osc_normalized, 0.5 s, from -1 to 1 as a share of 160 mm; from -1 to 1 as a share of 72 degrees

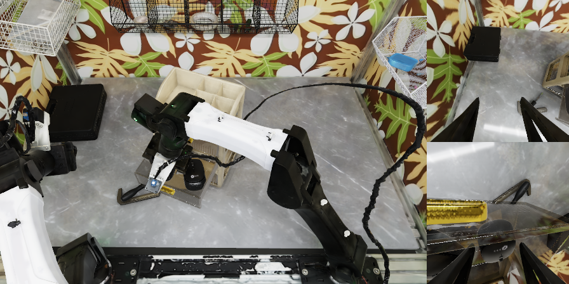R 247 144 123, 9 26 -96, 28 92 27, 69. L 231 390 210, 75 10 -65, 13 -99 0, 67. Camera -149 17 761, 60 0 -80, 0 -100 0

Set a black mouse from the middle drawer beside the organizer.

[0.000, 0.001, 0.004, -0.003, -0.003, 0.003, -0.46, 0.000, 0.000, 0.000, 0.000, 0.000, 0.000, -0.43]
